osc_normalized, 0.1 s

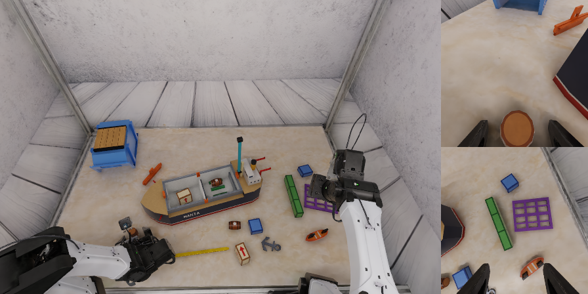R 266 -371 202, 54 -13 -83, -35 -94 -8, 61. L 212 243 23, 78 39 -49, 45 -90 0, 62. Camera -136 -49 865, 66 -1 -75, -2 -100 -1

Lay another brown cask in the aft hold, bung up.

[0.000, 0.000, 0.000, 0.000, 0.000, 0.000, -0.33, 0.007, 0.000, 0.004, -0.006, -0.011, 0.005, -0.26]
